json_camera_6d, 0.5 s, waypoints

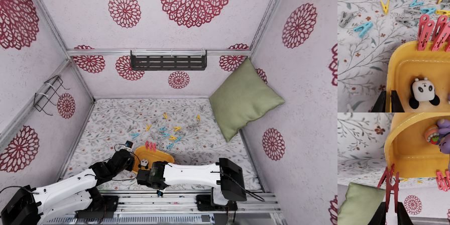R 10 272 741, 22 3 98, -92 -32 22, 15. L -213 259 846, 23 -4 97, 94 26 -22, 7. Camera 883, 0 -64 -77
{"right": {"position": [0.010, 0.272, 0.741], "rotation": [-0.318, 0.947, 0.037, -0.923, -0.318, 0.218], "gripper": 0.015}, "left": {"position": [-0.213, 0.259, 0.846], "rotation": [0.240, -0.966, -0.094, 0.943, 0.255, -0.216], "gripper": 0.007}}

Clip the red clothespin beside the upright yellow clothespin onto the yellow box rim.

{"right": {"position": [0.014, 0.278, 0.749], "rotation": [-0.279, 0.960, 0.036, -0.927, -0.279, 0.250], "gripper": 0.010}, "left": {"position": [-0.213, 0.259, 0.846], "rotation": [0.242, -0.966, -0.094, 0.942, 0.257, -0.216], "gripper": 0.002}}
